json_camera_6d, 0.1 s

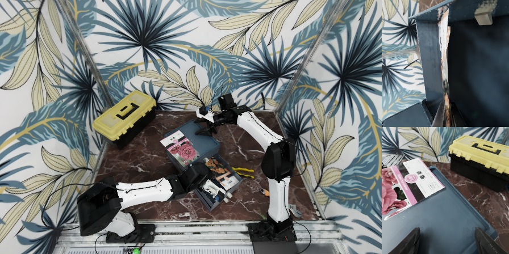R 30 2 845, -90 31 32, -7 -80 59, 71. L 102 215 791, 65 -2 76, -45 80 41, 4. Camera 894, 1 -63 -78
{"right": {"position": [0.030, 0.002, 0.845], "rotation": [-0.436, -0.512, -0.740, -0.067, -0.802, 0.594], "gripper": 0.071}, "left": {"position": [0.102, 0.215, 0.791], "rotation": [0.616, 0.603, -0.507, -0.446, 0.798, 0.406], "gripper": 0.004}}

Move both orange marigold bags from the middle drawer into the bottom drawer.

{"right": {"position": [0.032, 0.008, 0.859], "rotation": [-0.461, -0.540, -0.704, -0.051, -0.776, 0.629], "gripper": 0.071}, "left": {"position": [0.093, 0.219, 0.780], "rotation": [0.656, 0.499, -0.566, -0.355, 0.866, 0.351], "gripper": 0.000}}
